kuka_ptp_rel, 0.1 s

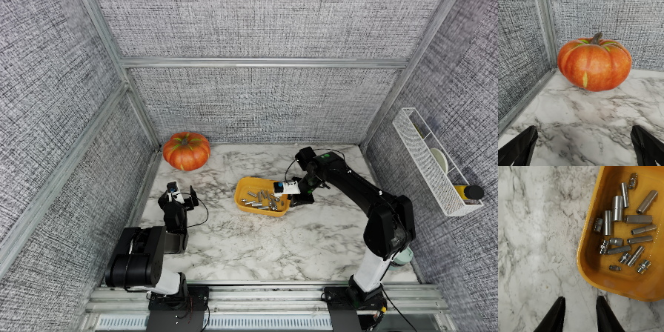R joints 23 105 90 -69 -22 -71, 307 -101 140, -6 37 -93, 100 10 -2, 30. L joints 2 87 14 63 -12 -2, 366 350 124, 96 23 -18, 23 -97 0, 92. Camera -109 66 872, 63 0 -78, 0 -100 0

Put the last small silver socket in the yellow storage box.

R: PTP_REL {A1 -0.61, A2 -1.73, A3 -1.89, A4 -0.30, A5 -0.07, A6 -0.66}
